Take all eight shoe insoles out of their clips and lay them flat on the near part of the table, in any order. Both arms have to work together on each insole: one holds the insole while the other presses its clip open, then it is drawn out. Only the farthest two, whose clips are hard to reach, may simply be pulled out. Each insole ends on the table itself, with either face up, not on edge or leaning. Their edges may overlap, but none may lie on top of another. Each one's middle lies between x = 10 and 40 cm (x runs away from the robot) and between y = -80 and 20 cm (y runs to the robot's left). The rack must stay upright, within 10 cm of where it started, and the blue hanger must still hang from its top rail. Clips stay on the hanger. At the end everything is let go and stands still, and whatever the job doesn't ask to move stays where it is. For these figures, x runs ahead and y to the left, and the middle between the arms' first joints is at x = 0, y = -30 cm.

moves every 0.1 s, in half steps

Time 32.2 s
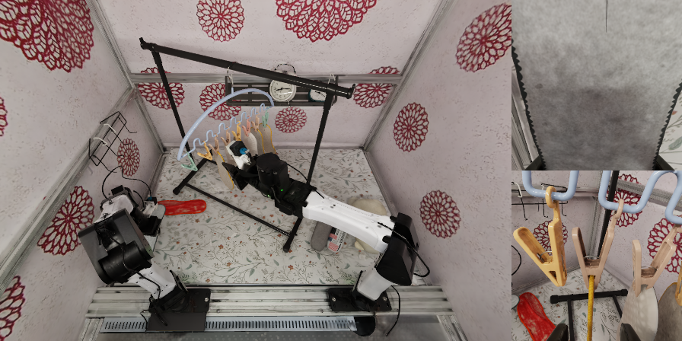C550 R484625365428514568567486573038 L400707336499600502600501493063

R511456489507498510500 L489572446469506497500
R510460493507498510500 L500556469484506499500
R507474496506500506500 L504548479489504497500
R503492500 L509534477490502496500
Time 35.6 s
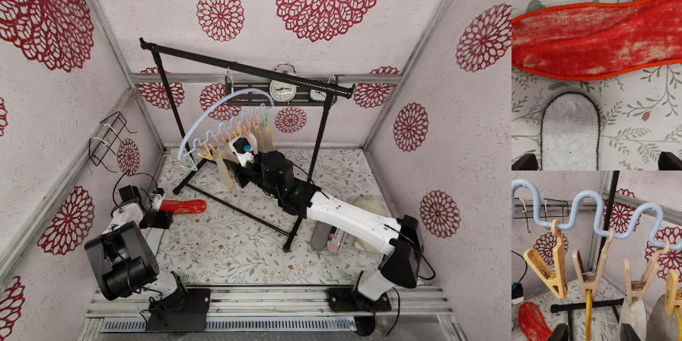C550 R485620364427508568567486573038 L410702353502591541599502489088

L578402629585510480512
L585392622582516477500
L595382603581522473500
L600374592581526473500
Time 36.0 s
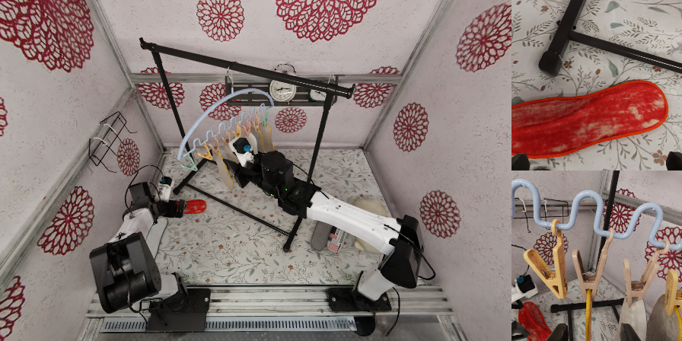C550 R485620364427508568567486573038 L423692367515572568598497481093

L609366569576530472500
L616360554575536470500
L620354536572540470500
L623356519571544469500
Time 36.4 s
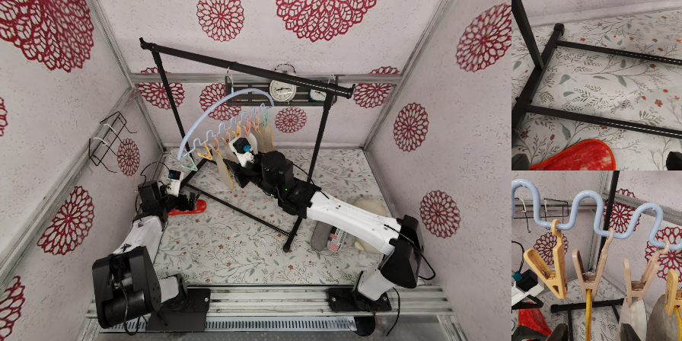C550 R485620364427508568567486573038 L440679373535546581593492464093

L624358495567548470500
L624358475565552472500
L613366461559552475500
L605374452554550477500
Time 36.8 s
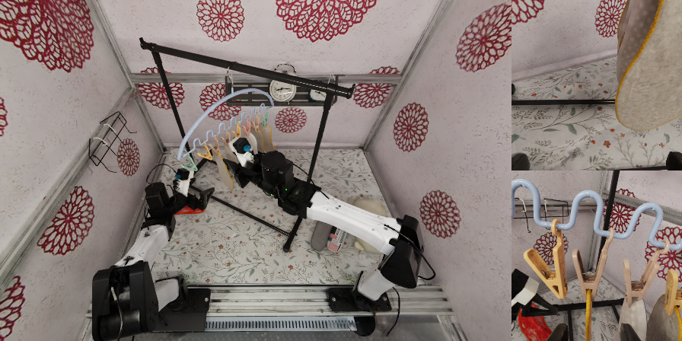C550 R485620364427508568567486573038 L458665370558521578581491442093

L578398456544540485500
L558418462535530487500
L533440476527520493500
L520454486520512494500
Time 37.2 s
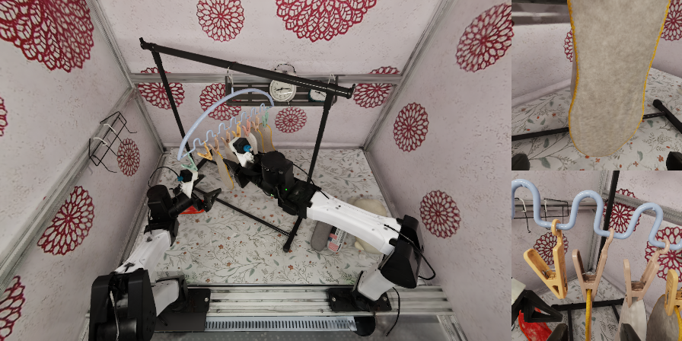C550 R485620364427508568567486573038 L466657366569508572572494431093

L513462490517508497500
L510468493513506499500
L510472493513506499500
L510472493513506499500
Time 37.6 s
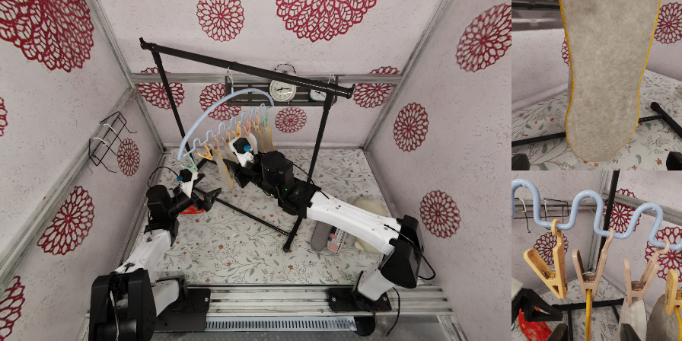C550 R485620364427508568567486573038 L467656365570506571571495430093

L507476496510504499500
L504482496507502499500
L501490499
L500494500
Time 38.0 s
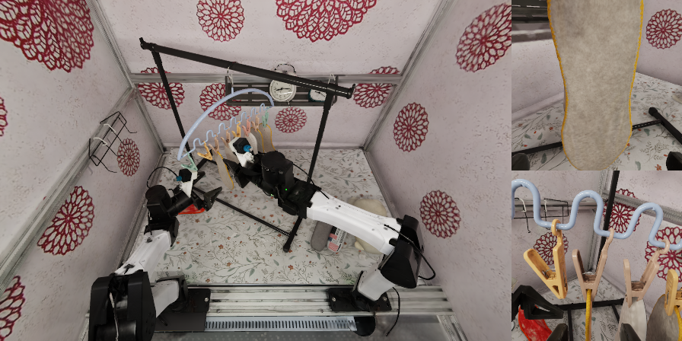C550 R485620364427508568567486573038 L467653365571503570570497429093

hold
hold
hold
R489498506 L507502507501500499500
R476498510 L514502514503498497500
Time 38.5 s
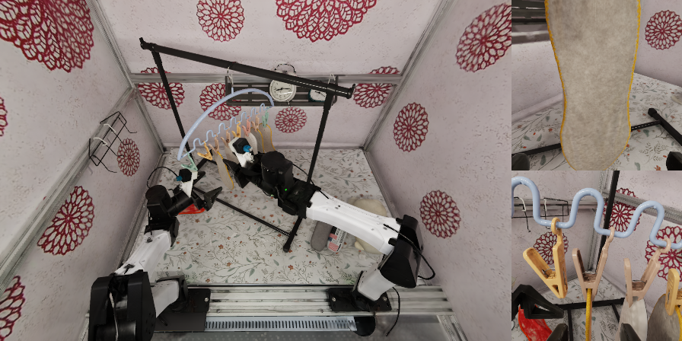C550 R485621364427509568567486573038 L468652365572502569569498428093

R465494521501502501500 L532500533506496494500
R462486527 L544502550507492490500
R472480520501504504500 L542500557509490489500
R482480510 L531490557513488490500
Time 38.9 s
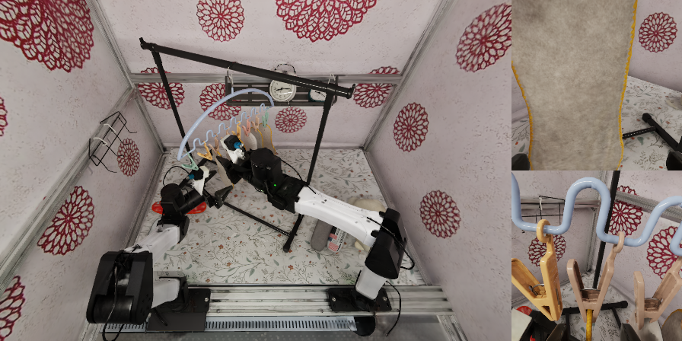C550 R479622369428509569568486572038 L477656369574500567567495426093

R493482501 L514476548516486493500
R496482499 L506468540516488493500
R499486499 L497470528513490496500
R497488497 L493480521508492497500
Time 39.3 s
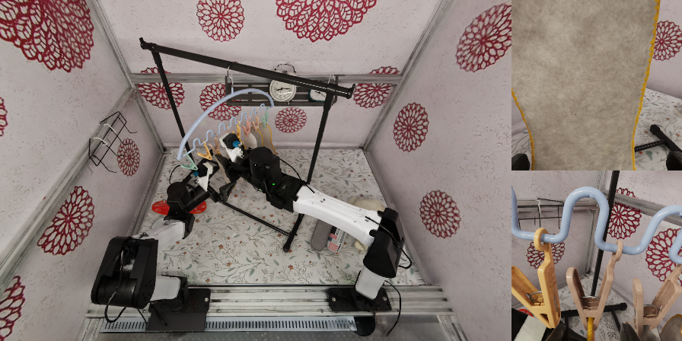C550 R479621369428508569568486572038 L480654373572494569569497428093

R497490497 L494486517504494499495
R497490497 L494490514504494499495
R500490497 L494494514501494499494
R500494497 L494496514501494499494
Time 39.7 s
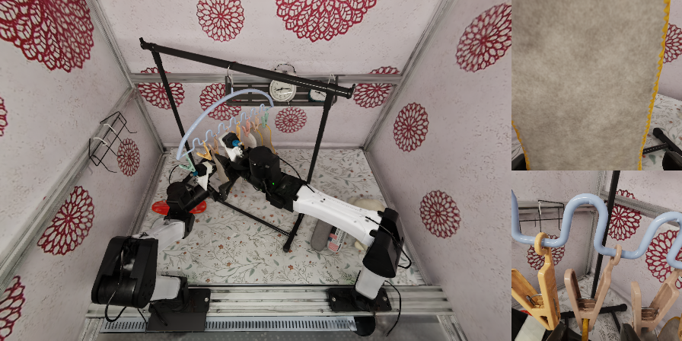C550 R478620369429508569568486572038 L479653374571493570570498429087

L496496513501496499494
L497498508500498500494
L499498504500500500494
R500496500 L500498500500500500494
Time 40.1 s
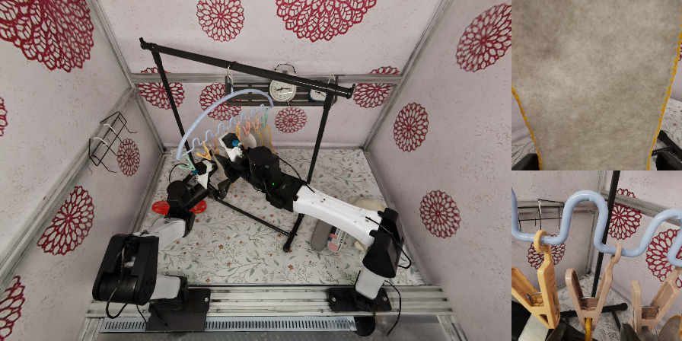C550 R478620369429508569568486572038 L479652375570492571571498429078

R500496500 L500502500500500500494
L500502500500500500494
L500502500500500500494
L500502500500500500494
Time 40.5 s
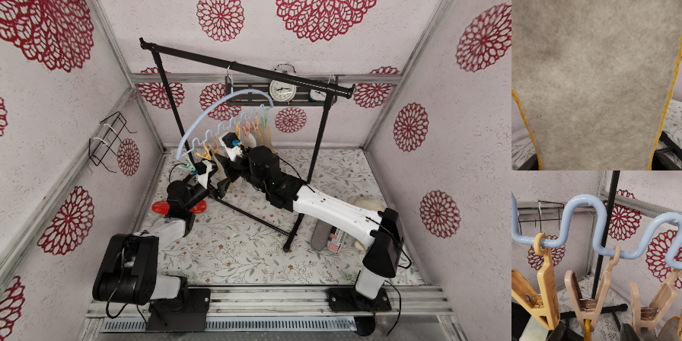C550 R478620369429508569568487572038 L479652375570492571571498430070

L500502500500500500494
L500502500500500500494
L500502500500500500494
L501502499500500500494
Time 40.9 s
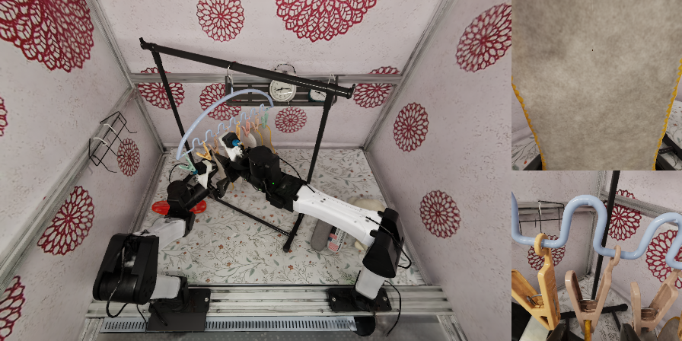C550 R478620369429508569568487572038 L479652375570492571571498430064

L499502499500500500494
L500502497500500500495
L500502497499500501507
hold
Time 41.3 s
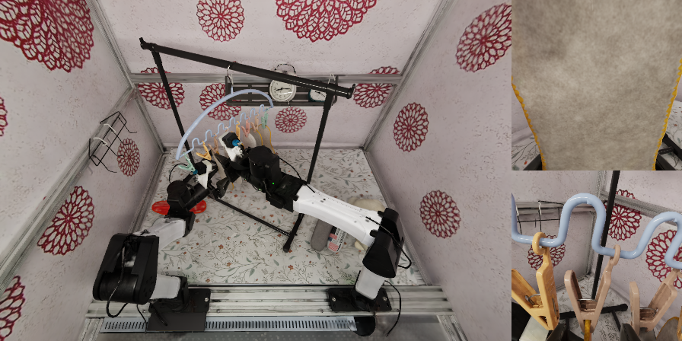C550 R478620369429508569568487572038 L479652375570492571571498430064

hold
hold
hold
R492498500501498501500
R484494501
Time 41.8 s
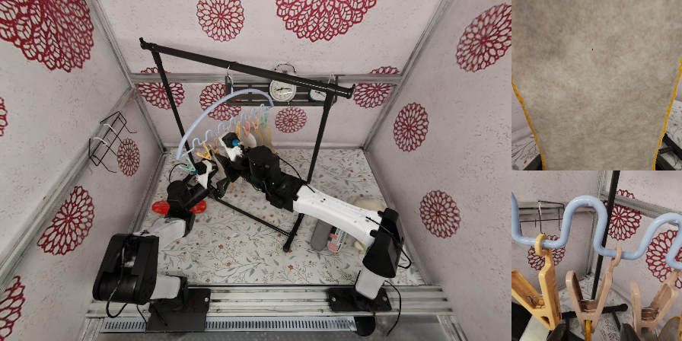C550 R478620369428508569568487572038 L479652375570493571571498430064

R476494510503498503500
R472498517
R472498520503500503500
R475492520
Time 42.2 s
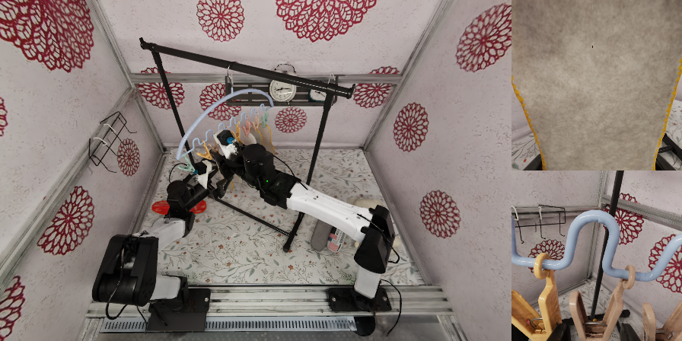C550 R474619372428506569568487572038 L479652375570493571571497430064

R483482514504500504500
R490476507506500506500
R496480501504500504500
R499484501
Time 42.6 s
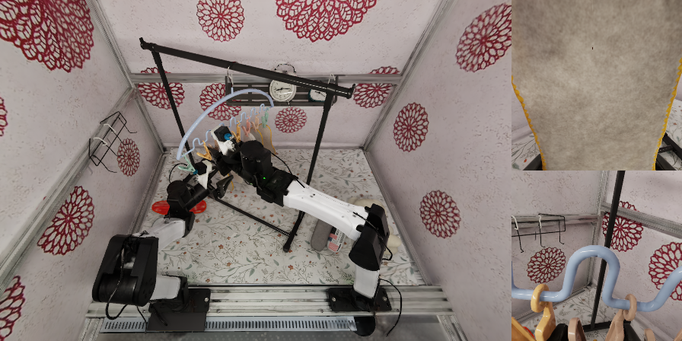C550 R472616373428503569568487572038 L479652375570493571571498430064

R496492501
R497498503
R497502503
R497504503
R497502503501500499492
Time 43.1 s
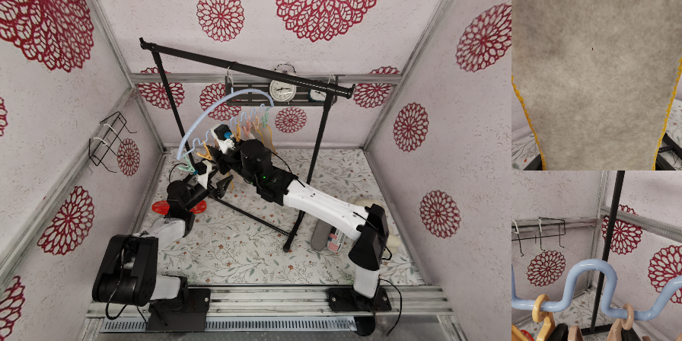C550 R472614373428502569569487572036 L479652375570493571571498430064

R499498501501500499492
R500494503501500499485
R501492501500500500485
R501494501500500500485
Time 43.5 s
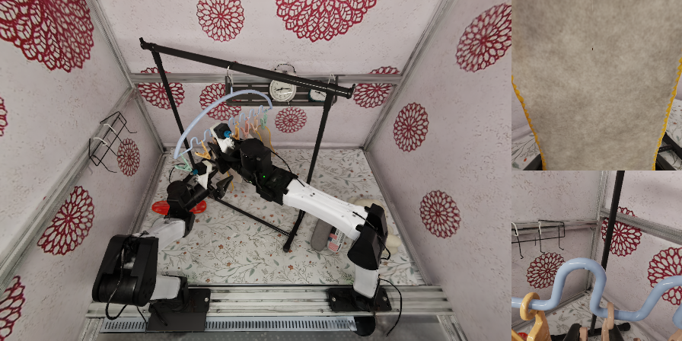C550 R472613373428501569569488572017 L479653375570493571571498430064

R501500501500500497488
R501506501500500497490
R501506501500498497490
R501506501500498497494
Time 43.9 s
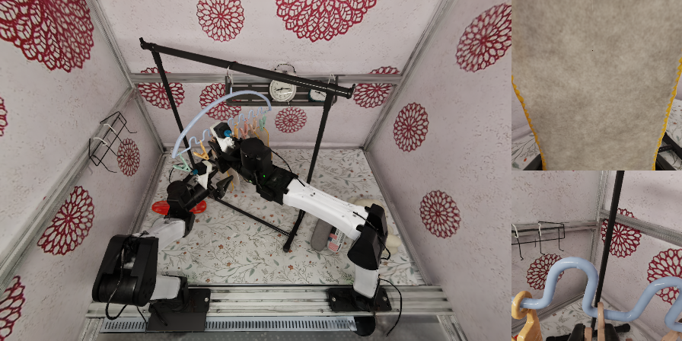C550 R472612373428501569569488571014 L479653375570493571571498430064

R501506501500498497494
R500508500500498497494
R499506499
R499506499
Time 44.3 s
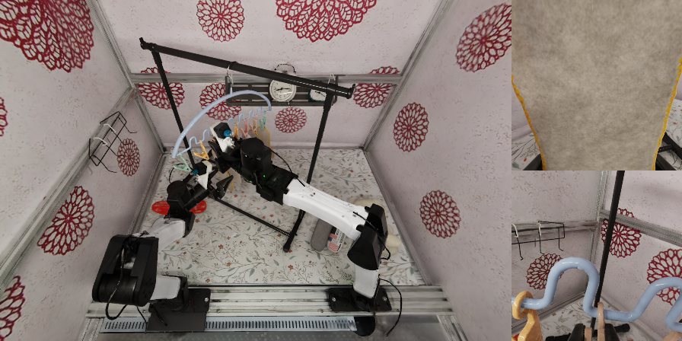C550 R472613373428501569569487571014 L479653375570493571571498430064

R499506499
R499506499
R499506499
R499506499
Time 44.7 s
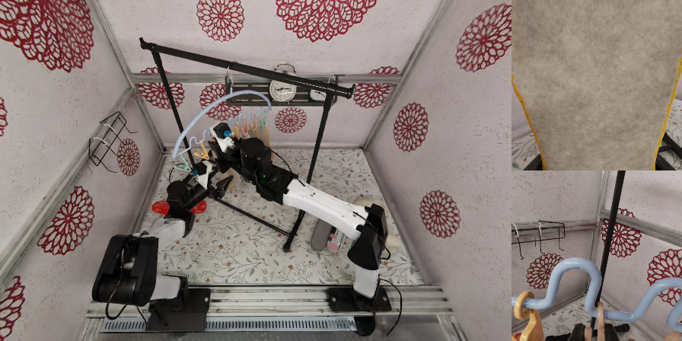C550 R472613373428501569569487572014 L479653375570493571571498430064

R499506499
R500506500
R500506500
R500504500
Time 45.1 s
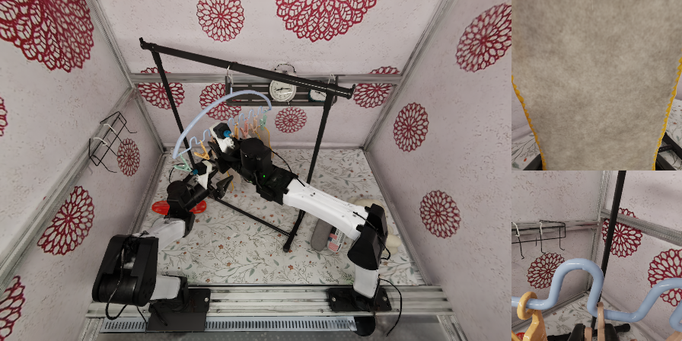C550 R472613373428501569568487572014 L479653375570493571571498430064

R500504500 L500506503
L501514504
L501536504
L501562504
L490568490489496508500
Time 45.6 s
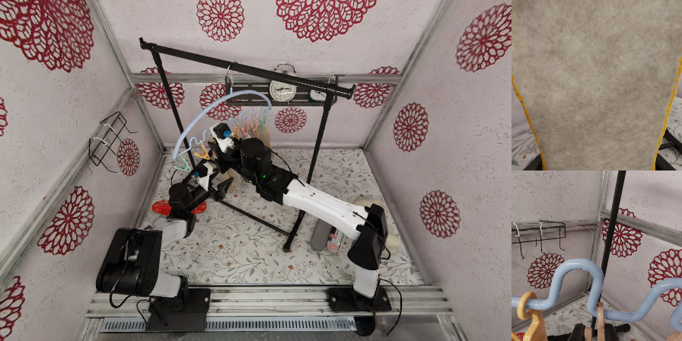C550 R472613373428501569568487572014 L479658375570494571571497430064

L479552476483494514500
R497504497 L469526469483490520500
R496502496 L465524467479490521500
R493502493 L458544472469488523500
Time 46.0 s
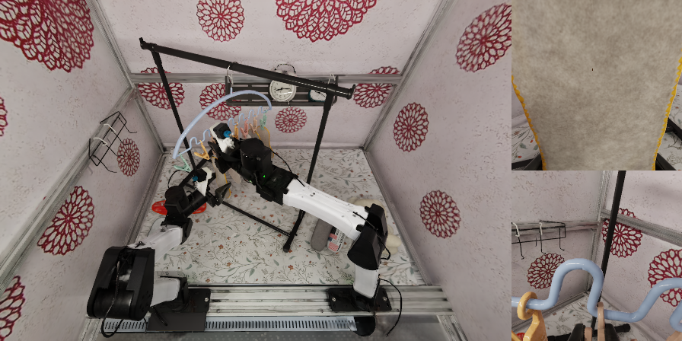C550 R472613373428501569568487572014 L476658370568501573573501432064

R493500493 L456566473460486523500
R490500490 L452576477453484524500
R487500487 L446574480453482524500
R483500483499502499531 L434576484449476525500
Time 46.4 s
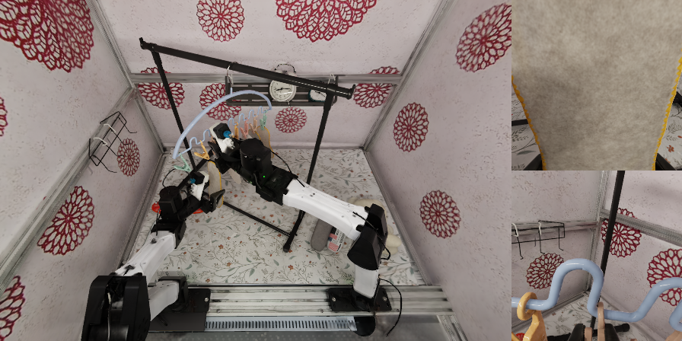C550 R472613372428501569569487571019 L469665367561521576579498438064

R480498480499500499531 L422580487446472525500
R483494483500500500520 L411590487441466525500
R493484496 L404596486435462525500
R507480499501504504500 L401598472431462524500
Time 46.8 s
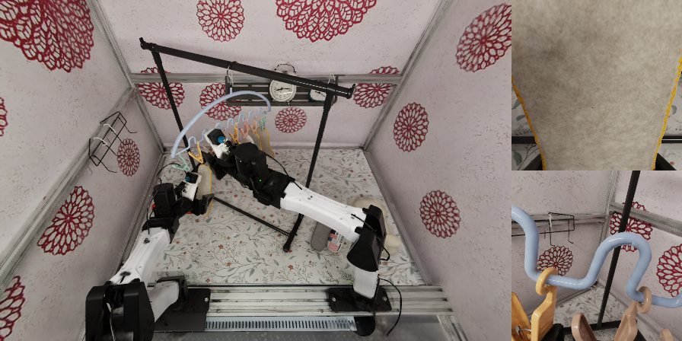C550 R469616369426505567566486574044 L456675366543547577588495454064

R514482494501504504500 L401600460429462523500
R531490480500504503500 L403602442425464521500
R548496466499504499500 L405600428425468521500
R576480472500504503493 L410594415424470520500
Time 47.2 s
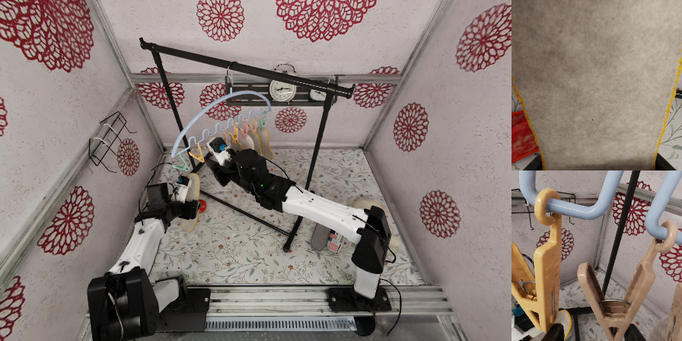C550 R472625367427514567565485574043 L441687360523573564596493473064

R595452485506506508493 L414588405424472520500
R599442506507506513500 L421584395422474518500
R596446528508508514500 L424578387421476517500
R572452530508506514500 L431568374419480513500
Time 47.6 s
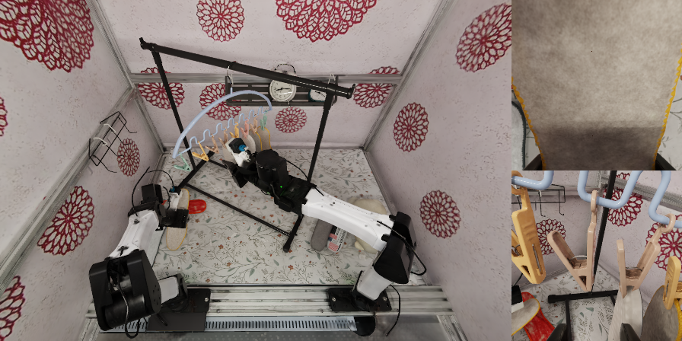C550 R486625368429515569568485572038 L428698348508592537599495490064

R548456520508504514500 L438556364418482511500
R524452504508500514500 L448554363421486508500
R516444496511500514500 L455556364424490506500
R516438496511500514500 L470562402445494504500
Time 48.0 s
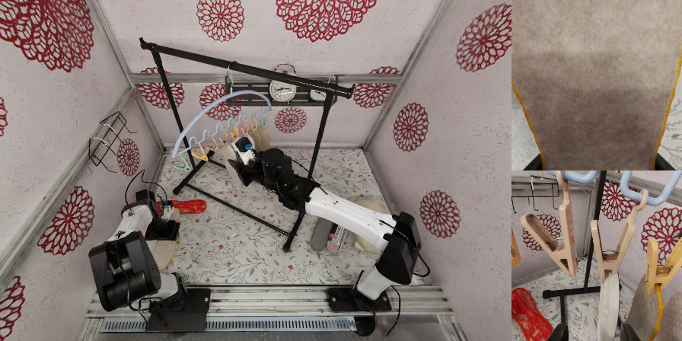C550 R488627369429516569567486572038 L419707332501600506600499499064

R516438496511502514500 L483566441466498503500
R514438497511502514500 L496556465482500501500
R516440499511502514500 L499544479492500500500
R516444499510502513500 L497526486494500500500
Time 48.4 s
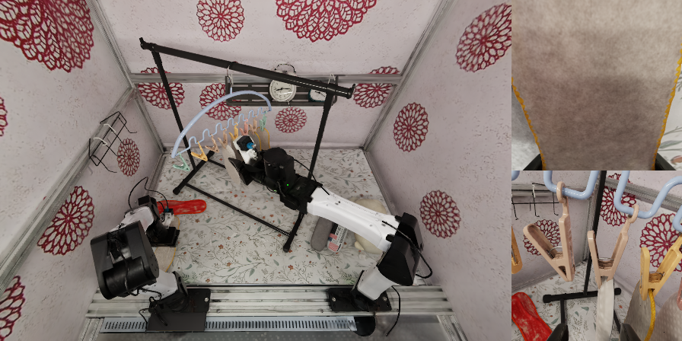C550 R489623369429513569568486572038 L417714329499600500600501499064

R511458500507502510500 L500516486493500499500
R503476500504502507500 L503512480490498496500
R499492501 L506512475487498496500
L507512473487498496500
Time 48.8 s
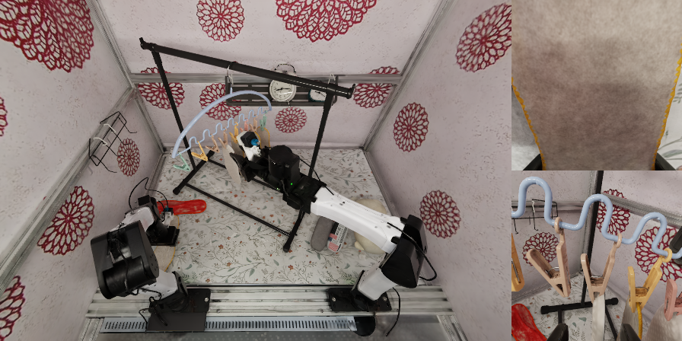C550 R490619369429508570569486571038 L417714330498600501600502498064

R496502501 L507512473487498496500
R496502501 L506510475489498494500
R496504501 L506508477490498496500
R496502501 L504504484493498496500
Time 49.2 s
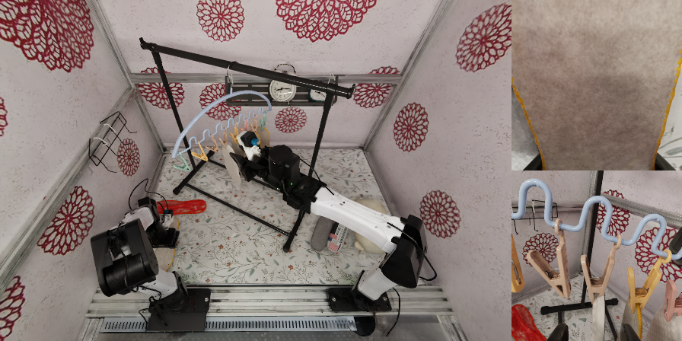C550 R490619369429507570569486571038 L417715328499600498600501499064

R496504501 L506502492
R496506501 L504500496
R497508503
R497510503
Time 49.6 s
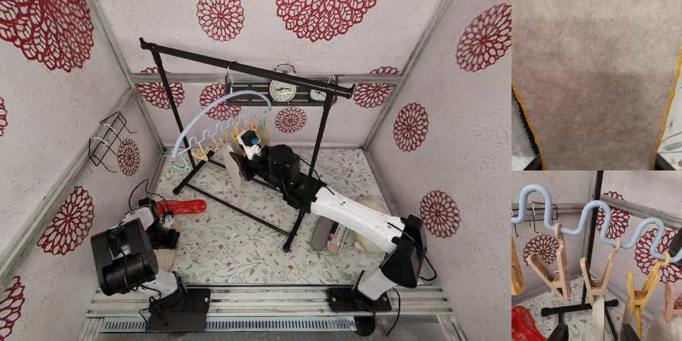C550 R490618369429507570569487571038 L417716327500600495600500499064

R499510504
R499510504
R500508503
R499506501
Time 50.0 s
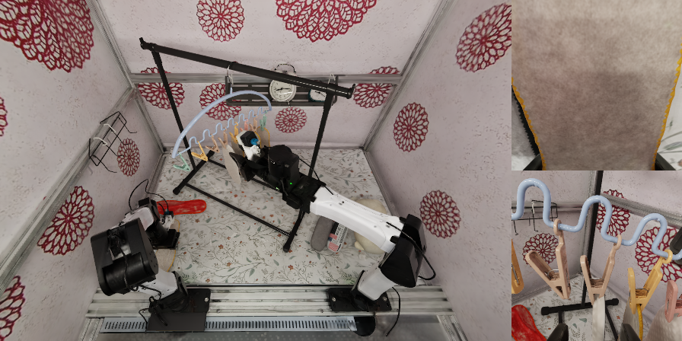C550 R490619369429507570569487571038 L418716327500600495600500499064

R500502500
hold
L499498501501500501514
L499498501501500501511
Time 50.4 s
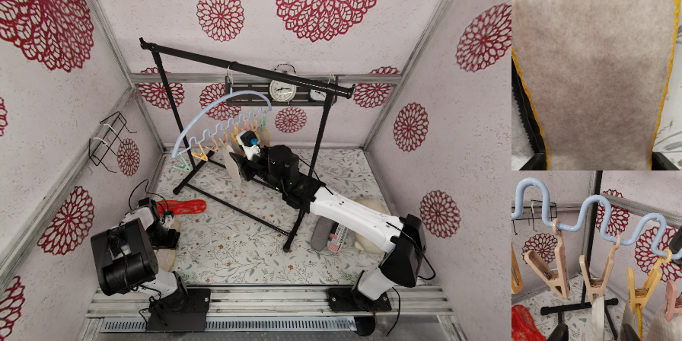C550 R490619369429508570569487571038 L418716327500600495600500499072

L499498501501500501506
hold
hold
hold
L500482503506500500500
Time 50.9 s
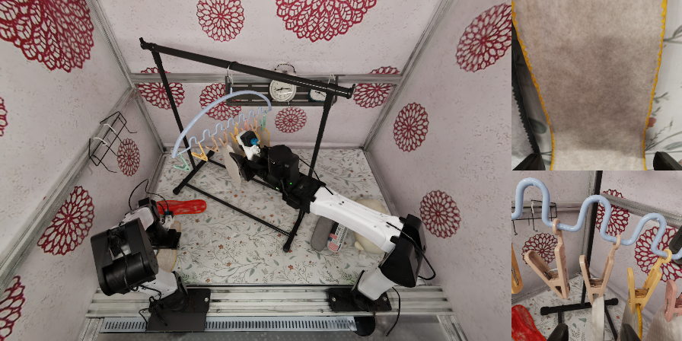C550 R490619369429508570569487571038 L417716327500600496600500499075

L500466503510500501500
L503440525527502499500
L508422548541502499500
L518432589555504493500
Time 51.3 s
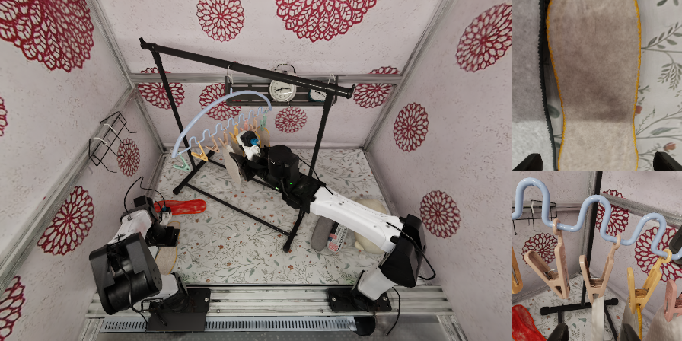C550 R490619369429508570569487571038 L418708330498600509600502500075

L527448620564508490500
L539458639568510486500
L548454650572512485500
L556442647575514482519
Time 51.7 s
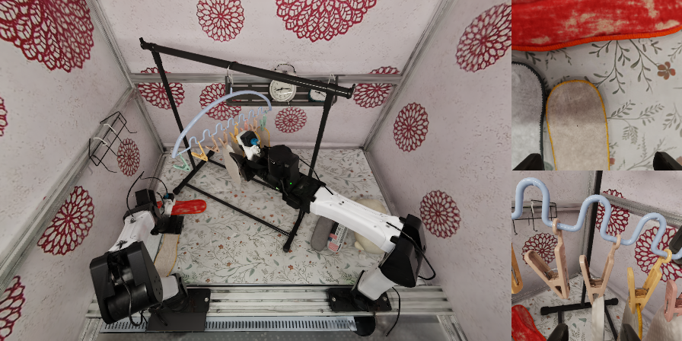C550 R490619369429508570569487571038 L423703346505593536600497495079

L562432644576516480519
L569416634576520477511
L576404627578522476500
L582392613576526475500
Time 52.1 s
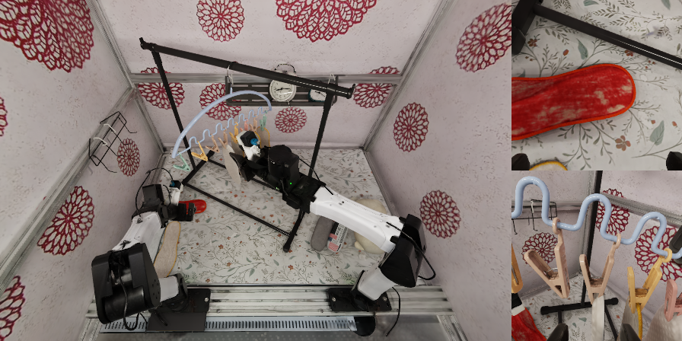C550 R490619369429508570569487571038 L433695363518577561598490484093

L588384602576530475500
L596374585575534473500
L599368571575538473500
L605362551574540475500
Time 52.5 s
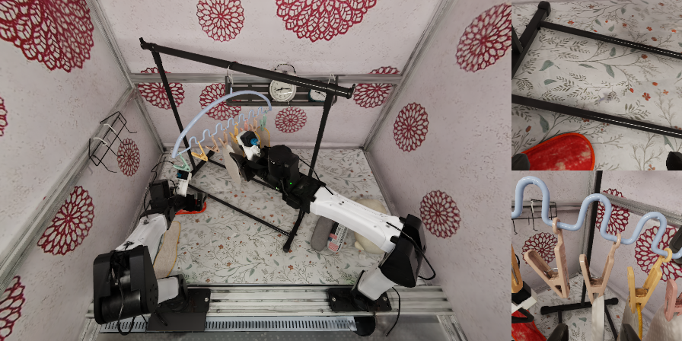C550 R490619369429508570569487571038 L446683373536554576593486466093

L605358537572542476500
L609356516569546476500
L607354500569548476500
L599364483564548479500
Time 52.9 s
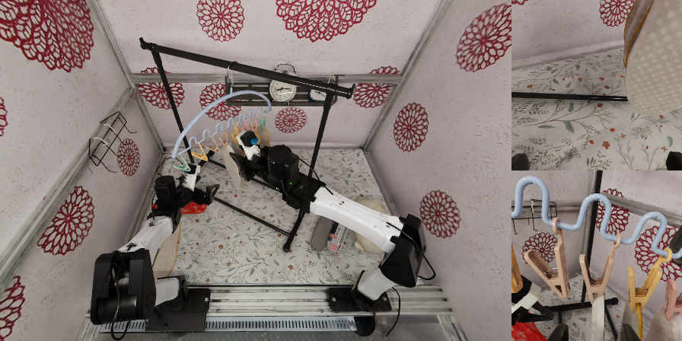C550 R490619369429508570569487571038 L462668376556528578582487445093

L591374472559546480500
L568396472548536486500
L551418475541528490500
L531440483530518493500
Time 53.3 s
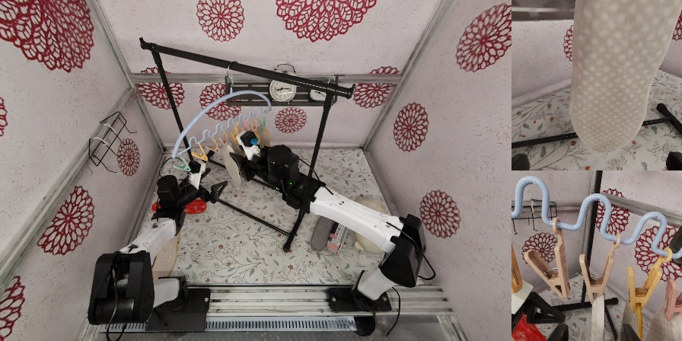C550 R490619369429508570569487571038 L471657373569510571572492431093

L518456487524512496500
L511466492517508497500
L510472493516508499500
L508476494513506499500
